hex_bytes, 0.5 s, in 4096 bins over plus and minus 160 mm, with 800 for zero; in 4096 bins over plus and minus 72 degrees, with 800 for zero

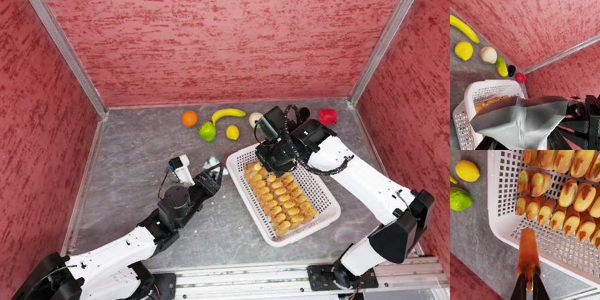R 105 673 405, -25 92 30, 57 39 -72, 5. L -37 667 381, 53 9 84, 45 -87 -19, 41. Camera 890, -1 83 56, 100 2 0

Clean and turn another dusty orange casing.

5A087B89E821781709FFF800800800800800800AB7
